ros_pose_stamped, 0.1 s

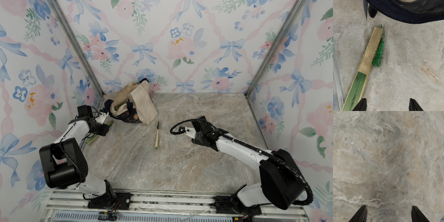R 333 -135 111, 60 9 -79, 79 -25 57, 51. L 356 418 97, 44 4 -90, -22 -96 -15, 50. Camera -94 2 850, 62 4 -78, 3 -100 -3
right_pose: {position: {x: 0.3331, y: -0.1350, z: 0.1112}, orientation: {x: 0.739, y: 0.593, z: 0.279, w: 0.160}}
right_gripper: {position: 0.0513}
left_pose: {position: {x: 0.3561, y: 0.4181, z: 0.0973}, orientation: {x: -0.965, y: 0.127, z: -0.222, w: 0.049}}
left_gripper: {position: 0.0504}

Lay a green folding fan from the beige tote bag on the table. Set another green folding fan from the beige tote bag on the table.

right_pose: {position: {x: 0.3086, y: -0.0867, z: 0.1059}, orientation: {x: 0.594, y: 0.771, z: 0.166, w: 0.161}}
right_gripper: {position: 0.0501}
left_pose: {position: {x: 0.3584, y: 0.4408, z: 0.0928}, orientation: {x: -0.974, y: 0.168, z: -0.147, w: -0.041}}
left_gripper: {position: 0.0500}
